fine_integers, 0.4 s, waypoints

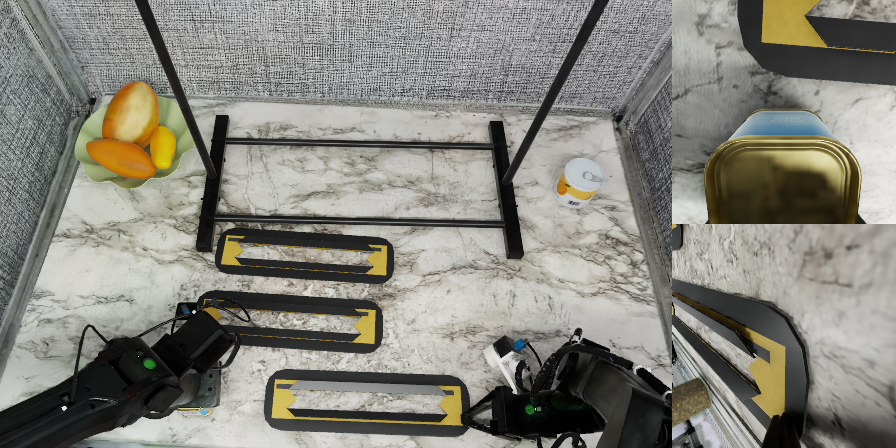R 118 -239 14, 6 72 -69, -2 -69 -72, 0. L 165 191 31, 23 2 -97, 2 -100 -1, 54. Camera -42 -30 893, 50 0 -87, 1 -100 0
11813,-23873,1376,-23368,545,-551,0,16530,19088,3053,-31059,-292,-3688,5368

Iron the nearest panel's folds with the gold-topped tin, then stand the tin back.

11934,-24791,261,-24130,34,-635,0,16306,18463,6063,-31037,7,-3693,4280
